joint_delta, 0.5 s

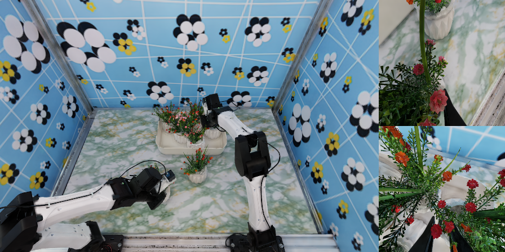R joints 17 130 109 -36 0 0, 551 -143 101, 53 16 -83, 28 -96 0, 23. L joints -55 72 37 -23 -1 -1, 176 59 83, 31 -42 -85, -81 -59 0, 11. Camera -121 -57 882, 64 1 -77, 1 -100 -1

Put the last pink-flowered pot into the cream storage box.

R494361458392504505499 L576558850220519523489
